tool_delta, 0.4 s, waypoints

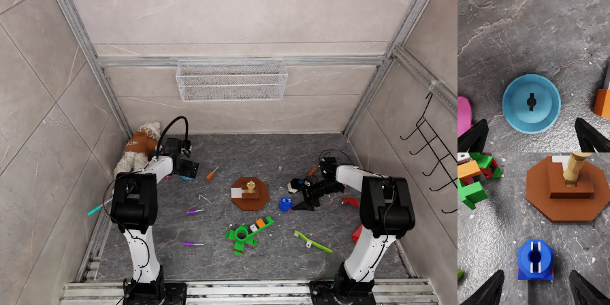R 264 839 449, -71 71 -1, -2 0 100, 71. L -193 839 603, 13 87 48, 97 0 -25, 93. Camera 897, 0 77 64, 100 0 0

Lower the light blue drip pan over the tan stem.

R500500500500500500501 L494499525498499505501
